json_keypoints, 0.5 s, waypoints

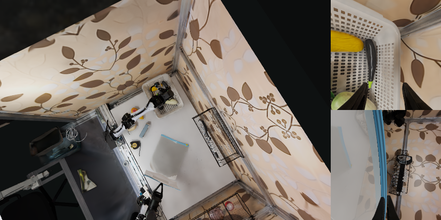R 211 -160 349, 77 60 -24, 18 16 97, 3. L 585 426 154, 50 47 -73, 83 -1 56, 54. Camera 421 165 1404, 5 9 -99, 87 -49 0
{"right": {"points": [118.7, -231.7, 377.9, 208.6, -162.1, 337.9, 212.8, -158.4, 360.6]}, "left": {"points": [524.8, 368.9, 241.5, 615.1, 425.1, 175.0, 554.0, 426.0, 133.6]}}

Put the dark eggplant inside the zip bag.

{"right": {"points": [118.5, -231.4, 377.8, 208.7, -161.5, 339.5, 212.3, -158.4, 358.9]}, "left": {"points": [547.9, 393.4, 141.6, 635.4, 450.0, 71.7, 572.7, 453.8, 34.5]}}
